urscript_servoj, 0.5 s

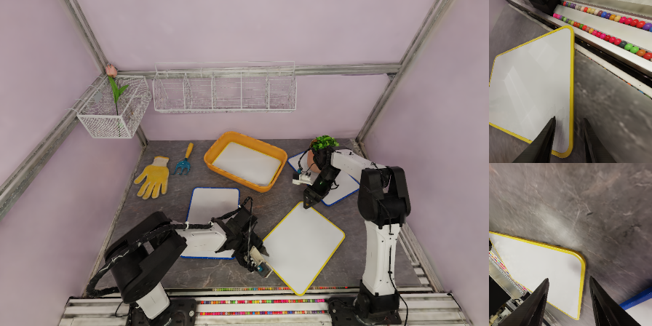R joints 5 130 99 -75 -19 -41, 358 -213 34, -30 31 -90, 62 -66 -43, 54. L joints -48 100 42 -7 32 89, 156 -7 21, -17 -62 -77, -62 67 -40, 36. Camera -45 56 793, 63 -1 -77, -1 -100 0
servoj([0.0933, 2.2675, 1.7216, -1.3134, -0.3391, -0.7230]) # right
rq_move(106) # right
servoj([-0.8458, 1.7405, 0.7414, -0.1276, 0.5519, 1.5456]) # left
rq_move(155) # left

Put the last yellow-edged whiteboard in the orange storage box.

servoj([0.0981, 2.2973, 1.7122, -1.2735, -0.3381, -0.7166]) # right
rq_move(108) # right
servoj([-0.8452, 1.7648, 0.7348, -0.0934, 0.5632, 1.5493]) # left
rq_move(157) # left
